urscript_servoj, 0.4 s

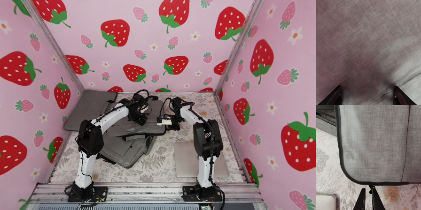R joints 15 113 86 -57 -23 -76, 363 -144 66, -1 40 -92, 100 3 0, 12. L joints -32 127 111 -60 0 0, 416 50 80, 20 -13 -97, -52 -85 1, 69. Camera -92 -88 879, 63 1 -78, 0 -100 -2
servoj([0.2664, 1.9808, 1.4953, -0.9945, -0.3959, -1.3319]) # right
rq_move(221) # right
servoj([-0.5550, 2.2187, 1.9430, -1.0552, 0.0021, -0.0057]) # left
rq_move(64) # left

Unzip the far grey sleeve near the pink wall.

servoj([0.2626, 1.9947, 1.5185, -1.0204, -0.4175, -1.3628]) # right
rq_move(232) # right
servoj([-0.5504, 2.2320, 1.9413, -1.0763, 0.0047, -0.0106]) # left
rq_move(63) # left
